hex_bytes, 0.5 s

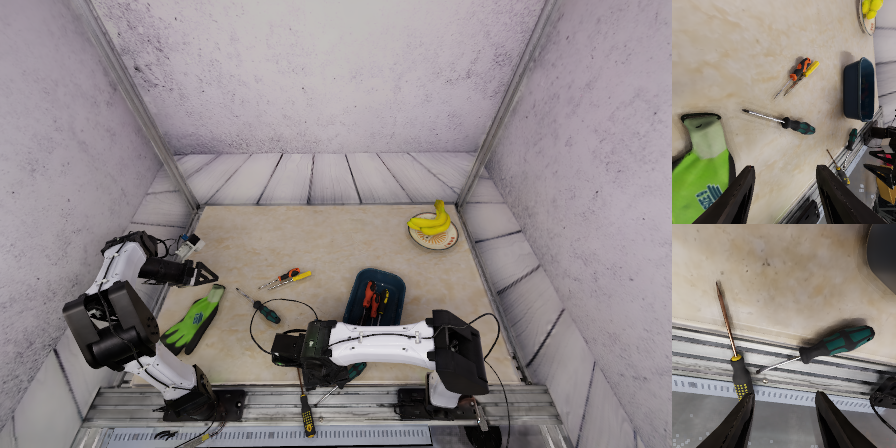R -28 792 180, 3 100 0, 97 -3 22, 51. L -380 732 428, 64 74 22, 77 -59 -25, 51. Camera 889, 0 75 66, 100 1 0

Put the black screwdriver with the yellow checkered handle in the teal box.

68965889D81C7B073E6868008008008008008006A3
